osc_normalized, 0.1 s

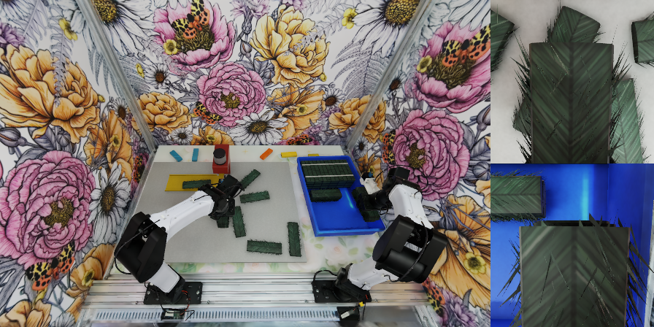R 291 -450 119, 33 1 -94, 3 -100 0, 39. L 284 134 90, 32 -1 -95, 0 -100 1, 38. Camera -134 51 885, 65 -1 -76, -1 -100 0

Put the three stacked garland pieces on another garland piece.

[0.000, 0.000, 0.000, 0.000, 0.000, 0.000, 0.40, -0.028, -0.095, -0.022, 0.004, -0.002, 0.025, 0.41]
